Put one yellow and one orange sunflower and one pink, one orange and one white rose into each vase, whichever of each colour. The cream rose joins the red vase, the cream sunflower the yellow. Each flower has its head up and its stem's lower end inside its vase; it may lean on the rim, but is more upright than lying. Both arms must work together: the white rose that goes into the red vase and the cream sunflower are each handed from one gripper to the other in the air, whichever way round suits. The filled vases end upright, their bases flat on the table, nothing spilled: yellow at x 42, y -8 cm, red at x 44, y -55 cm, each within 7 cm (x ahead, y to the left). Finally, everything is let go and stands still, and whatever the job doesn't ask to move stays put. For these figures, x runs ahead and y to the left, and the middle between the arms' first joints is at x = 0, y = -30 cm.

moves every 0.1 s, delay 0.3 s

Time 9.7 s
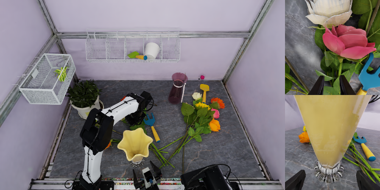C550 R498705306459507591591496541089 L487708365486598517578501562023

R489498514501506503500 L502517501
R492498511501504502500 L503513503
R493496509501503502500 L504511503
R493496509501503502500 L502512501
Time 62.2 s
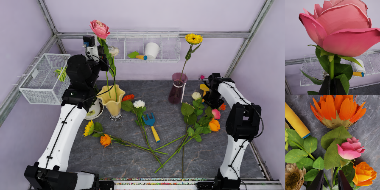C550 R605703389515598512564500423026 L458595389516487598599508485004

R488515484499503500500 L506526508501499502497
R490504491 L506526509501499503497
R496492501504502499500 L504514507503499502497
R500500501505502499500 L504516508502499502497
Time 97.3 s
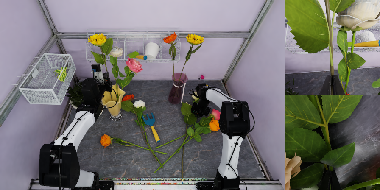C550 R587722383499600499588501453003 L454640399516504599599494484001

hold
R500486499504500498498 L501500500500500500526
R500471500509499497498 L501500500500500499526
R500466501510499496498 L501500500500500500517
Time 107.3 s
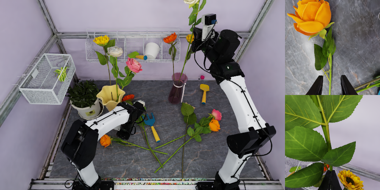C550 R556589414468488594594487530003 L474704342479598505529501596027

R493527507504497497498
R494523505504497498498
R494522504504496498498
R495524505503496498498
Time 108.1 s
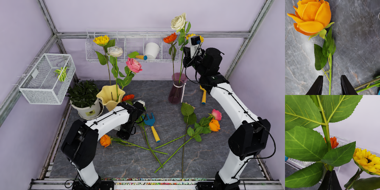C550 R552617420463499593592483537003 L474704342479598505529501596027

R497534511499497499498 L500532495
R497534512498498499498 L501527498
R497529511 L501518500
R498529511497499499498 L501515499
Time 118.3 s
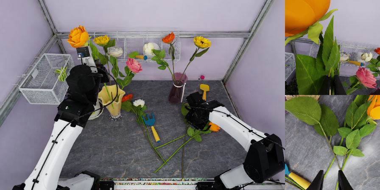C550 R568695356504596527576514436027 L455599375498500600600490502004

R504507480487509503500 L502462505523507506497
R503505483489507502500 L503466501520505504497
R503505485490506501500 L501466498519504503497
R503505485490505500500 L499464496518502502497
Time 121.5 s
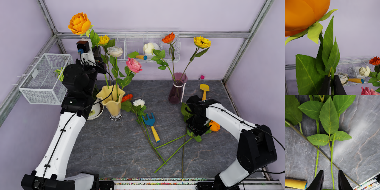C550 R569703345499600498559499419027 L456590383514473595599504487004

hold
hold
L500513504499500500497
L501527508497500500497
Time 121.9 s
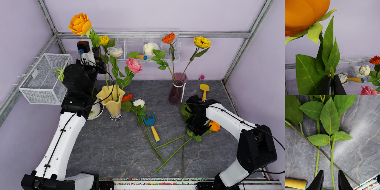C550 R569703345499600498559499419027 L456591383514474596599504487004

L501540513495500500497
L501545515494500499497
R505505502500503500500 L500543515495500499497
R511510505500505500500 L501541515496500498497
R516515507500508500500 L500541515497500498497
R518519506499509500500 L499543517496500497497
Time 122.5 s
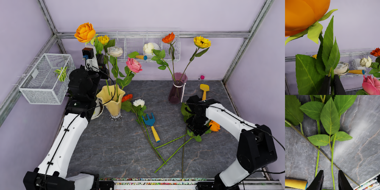C550 R569703346499600499559499419027 L456603386514481597599504487004

R511516503499506499500 L499545517496500497497
R505512501498504499500 L498544517496499497497
R501510499497502499500 L497530512498499498497
R501519498497501499500 L496526511499499498497
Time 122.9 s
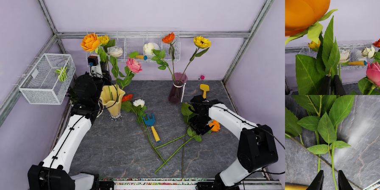C550 R574706348499600501553501415027 L457616389514487598599503486004

R500527497497501499500 L496523509499499498497
R500531497497501499500 L495526510
R500525498497501500500 L496523509
R500521500 L496521508498499498497
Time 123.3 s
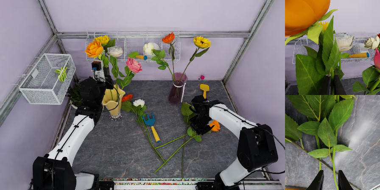C550 R574707349499600502551502414027 L457626392514491599599501486004

R500519499 L496517507
R500520497 L496517506
R500519496497500500500 L496520507
R500518497497500500500 L496520506498499499497
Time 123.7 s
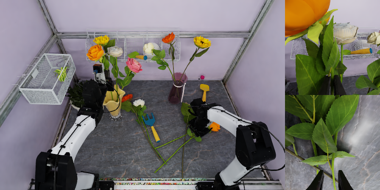C550 R574713349499600501551502414027 L457631394513493599599501487004

R500517497497500500500 L496517506
R500518496497500500500 L496516505
R500517495497500500500 L496516506498499498497
R500515495496500500500 L496515505
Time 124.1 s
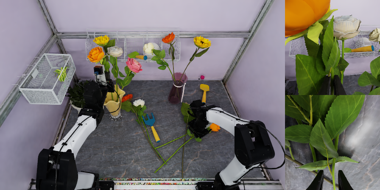C550 R574716349499600502551502414027 L457635395513494599599500487004

R500512495496501500500 L496512504
R500510495496501500500 L496510503
R500509495497500500500 L496510503
R500508495497500500500 L496510503
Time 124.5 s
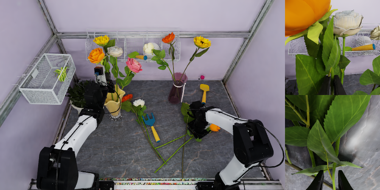C550 R574718349499600502551502414027 L457637396513494599599499487004

R500508495497500500500 L497509503
R501508494497500500500 L499506502
R500506495
R500502498
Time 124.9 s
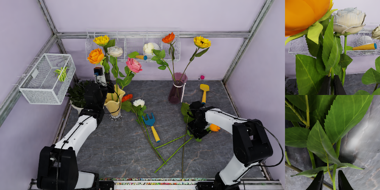C550 R574719349499600502551502414027 L456638396512495599599498488004

hold
hold
hold
hold
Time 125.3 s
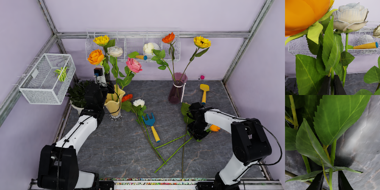C550 R574721348500600499551500414027 L456639396512495599599498488004

R499500501500500500474 L500506501
R499500501500500500474 L500511503
R500499501500500500490 L500513504499500500497
L499512504
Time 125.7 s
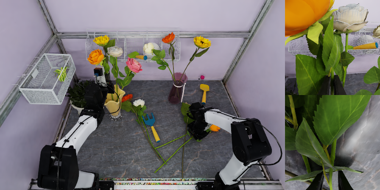C550 R574721348499600499551500414018 L456639396512495599599498488004

L499507503499500500497
L499505502
L500505502
L500507502
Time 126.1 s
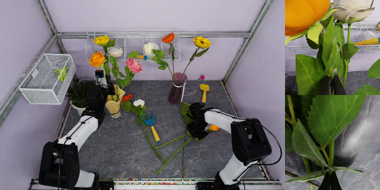C550 R574721348499600499551500414003 L456644397512497599599498488004

L500506502
L500502501
hold
L501497500
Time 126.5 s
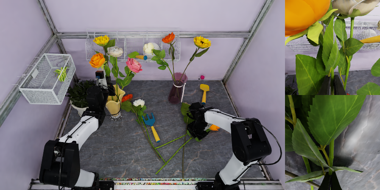C550 R574721348499600499551500414003 L455646398512498599599498488004

L500498500
L500498500
L501498500
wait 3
R504486498503498496498 L501499500499501500523
R509471497506495491498 L501500500499501500523
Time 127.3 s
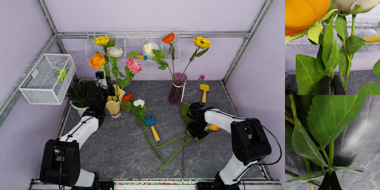C550 R574721348499600499551500414003 L455646398511498599599498488004

R509471497506495491498 L500500500499501500517
R509462498508495489498 L487500501499500500523
R510460497508495487498 L474500501499500500523
R510466495507496488498 L474500501499500500512
R510462496508497488498 L481500491
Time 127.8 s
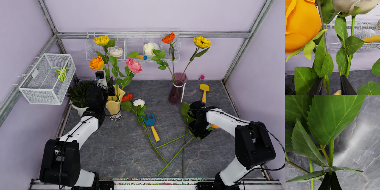C550 R576715348504600503553500415003 L455646398512497599599498488031

R510459497509498486498 L489500482
R508463498508498488498 L492500480
R506459501510499488498 L494499473
R507457502511500489498 L498501468
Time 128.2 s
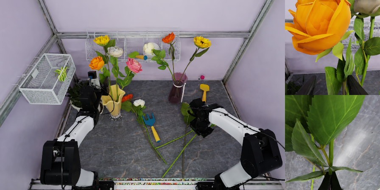C550 R578704347513599509557500418003 L446646398510497599599498490048

R505462503511500490498 L499505471
R504459506513499491498 L498504469
R504458508513499491498 L497505469
R503462508512499492498 L497508472497500499500
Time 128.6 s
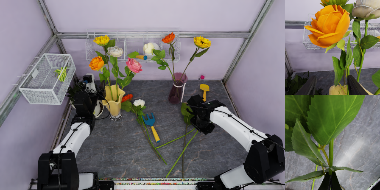C550 R577693348522596518561501421003 L443645390512496599599498488048

R502459511514498493498 L497507471
R502457512515497493498 L497508469497501499500
R501461511514498494498 L497510473496501499500
R500458513516497493498 L499511471495501499500
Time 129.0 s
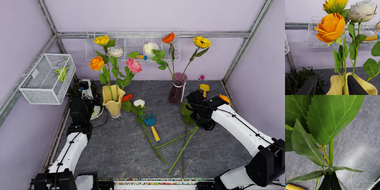C550 R577682351527592528563505423003 L442644381512495599599498488048

R500456514516496493498 L501514471494501499500
R501461513515496494498 L501518474493500499500
R501457515516495494498 L504524476490499498500
R500456516516495493498 L508533479487498497500
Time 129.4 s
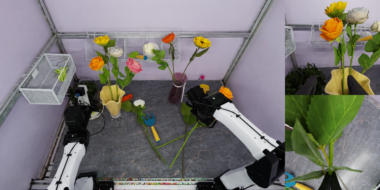C550 R576672354530587539566510426003 L440643371512494599599498488048

R498459515515495494498 L508534483486498497500
R498457517516495494498 L511538484484496498500
R498457518517494494498 L511540486483495498500
R497461517516495495498 L509538487484494498500
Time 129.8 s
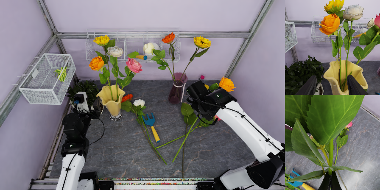C550 R575661358531581550571516431003 L442646363512498599599497488048

R495457520517495495498 L508539487483492499500
R494453521519495495498 L509539487482491499500
R494457520517495496498 L507534488484492500500
R493457521518495496498 L506535488483491500500
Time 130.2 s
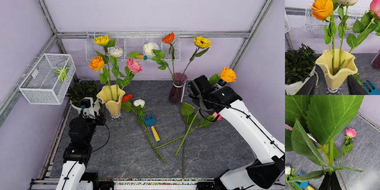C550 R574651362531574560576519437003 L448653358512508599599494488048

R493455522518495496498 L507533488483490501500
R493459521517496496498 L507527489485491501500
R492455522518495497498 L508524490485490501500
R491453523519494496498 L508521490485489501500
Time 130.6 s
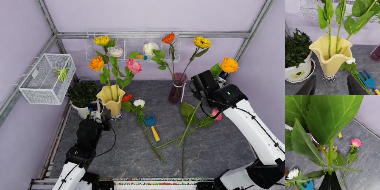C550 R573640366530564571580524445003 L454662355511522597599492491048

R491458521517495497498 L508516491487490501500
R491453522518495497498 L510518491486490501500
R491450523519495497498 L510519491485489502500
R493455520518496498498 L508515492488490502500
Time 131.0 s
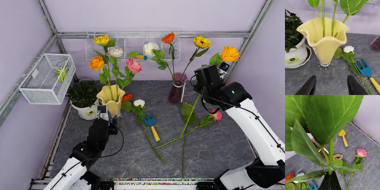C550 R572630371527554580585526454003 L461670352508538592599491494048

R493453520519496499498 L511516493486491502500
R493449521520495499498 L512517492485490502500
R494452519518496500498 L511511494487492502500
R492449520519495500498 L514513494486492502500
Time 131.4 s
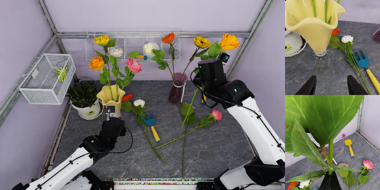C550 R569620376523543587589527463003 L468677351504552585600492500048

R490448520520493499498 L514516494483491502500
R490455518517494500498 L513513495486493503500
R490451518519493500498 L515514496484493503500
R489446519520492500498 L517517496481494502500
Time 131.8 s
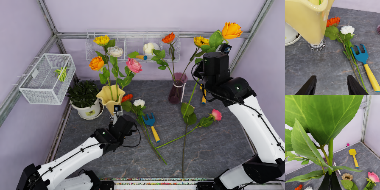C550 R568610381520531593591528470003 L475681350500564577600492506048

R490452516518493500498 L515514496483495502500
R489449516519492500498 L517516497481495501500
R488447516520491499498 L517518498478495501500
R490454514518492500498 L514514499481496502500
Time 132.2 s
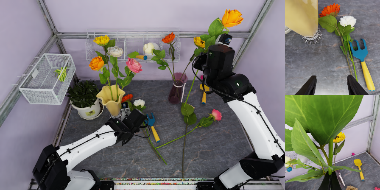C550 R566600387516520597594528479003 L483685352496575566599494513048

R489451515519492499498 L512517502479496501478
R488449516520490498498 L508519504476494502478
R489455513518492499498 L505514503481495502488
R489463514517492498498 L504517505479495501500
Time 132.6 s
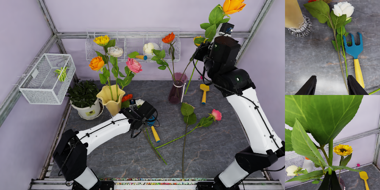C550 R565590392511508599596526488003 L492690355496586551598494517043

R487469517517491496498 L502519505476494501500
R488474520516491496498 L502519515475493500500
R489479518514492497498 L498521513476493500500
R489481513513493498498 L493518503478495501500
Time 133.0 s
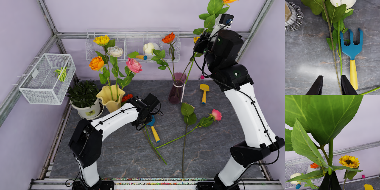C550 R563582397504498600597523496003 L497694361496593536597495524027

R491479505512494500498 L492511493483497502500
R493481503511496501498 L491508491485498503500
R495486504509497502498 L489508491486498503500
R495491505508497502498 L488509495487498503500
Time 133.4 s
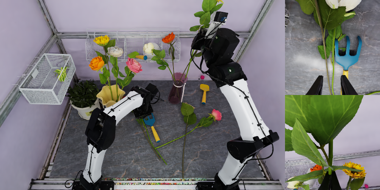C550 R561582404498493600598517503003 L500699371499598519594494532027

R495496507506497501498 L486510495488498503500
R495498507506498501498 L487508494489498504500
R495496506506498501498 L489507493489499504500
R495495505506498501498 L490507494489499503500
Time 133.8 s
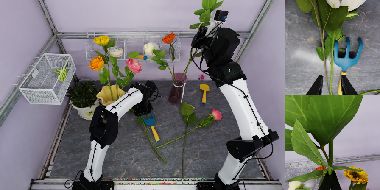C550 R560581405496489599598517505003 L499701373501599511593495536027

R496494504506498502498 L489507493490499504500
R496493503506498502498 L488506490491500504500
R496493503506498502498 L490505487492501505500
R497492502506498502498 L491504486493502505500
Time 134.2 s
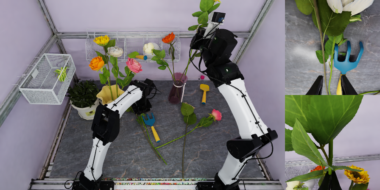C550 R560583407496490599599515506003 L499702376503600507592495539027

R497491502506498502498 L491503487493502505500
R497492502506498502498 L492503488494502505500
R496491501506498502498 L493503489494501504500
R497492501505499502498 L494503492496501503500
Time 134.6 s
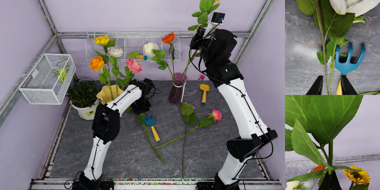C550 R560583407496489599599515506003 L498702376503600505592495540027

R498492499504499502498 L496501495497501502500
R499493499503499501498 L498500498
R499496499
hold
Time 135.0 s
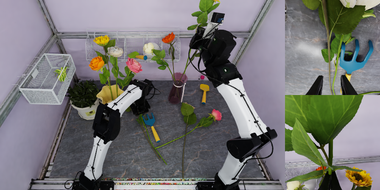C550 R559582408495487599598516507003 L496703373500600500592500539027

hold
hold
hold
R495513506498503499498
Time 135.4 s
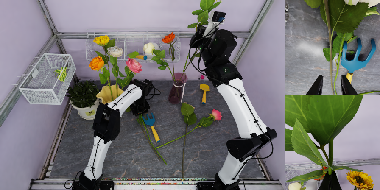C550 R559581408494484599598517509003 L496703373499600499592501538027

R490526512495505498498
R488538517493507498498
R486543519492508497498
R489542518493509498498
R493538516494510498498
R496536515495510499498
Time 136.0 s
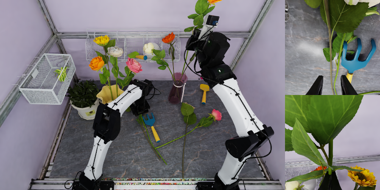C550 R556588411496489599599515506003 L496703373499600499592501538027

R497536514495510500498
R498538513495510500498
R498540513494510501498
R500540512494509501498 L499512500501498500500
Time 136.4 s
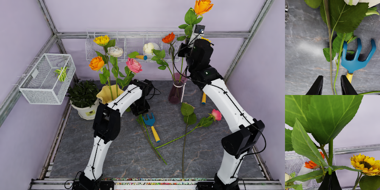C550 R553602417503497600599512497003 L496703373499600499592501538027

R501540512494509502498 L498523500501497500500
R502527507497507503498 L498522498500497501500
R502524506497507503498 L498521500
R502522504498507503498 L501518502502498500500
